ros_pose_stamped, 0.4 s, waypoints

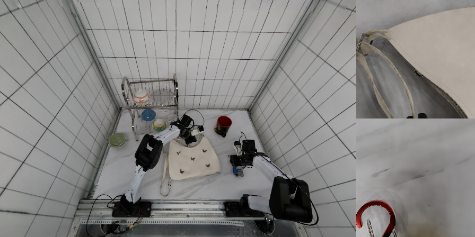R 264 -322 30, 32 3 -95, 8 -100 -1, 58. L 405 -62 55, 7 -61 -79, -97 -21 8, 2. Camera -89 67 900, 63 -1 -77, 0 -100 1
right_pose: {position: {x: 0.2642, y: -0.3223, z: 0.0305}, orientation: {x: -0.986, y: -0.039, z: -0.162, w: 0.010}}
right_gripper: {position: 0.0584}
left_pose: {position: {x: 0.4048, y: -0.0621, z: 0.0546}, orientation: {x: 0.745, y: -0.582, z: 0.227, w: 0.234}}
left_gripper: {position: 0.0023}

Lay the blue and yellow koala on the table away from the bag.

right_gripper: {position: 0.0532}
left_pose: {position: {x: 0.3967, y: -0.0608, z: 0.0454}, orientation: {x: 0.752, y: -0.577, z: 0.208, w: 0.242}}
left_gripper: {position: 0.0000}
